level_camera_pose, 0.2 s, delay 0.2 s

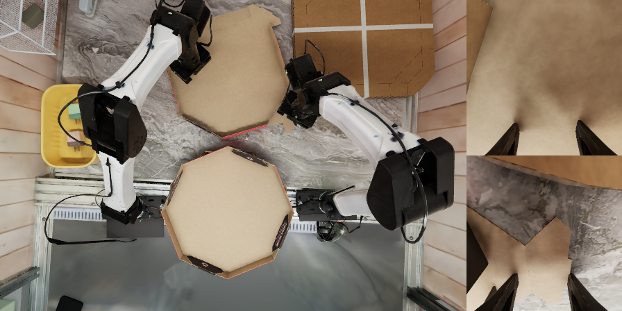R 182 725 139, -2 100 -2, 87 1 -49, 54. L -125 724 280, -1 100 1, 68 0 73, 58. Camera 739, 0 100 2, 100 0 0
R545681285498600498587501451054 L469681320499600501568500573058

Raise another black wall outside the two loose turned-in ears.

R544682286509599494587489452048 L470685319499600499569501573060
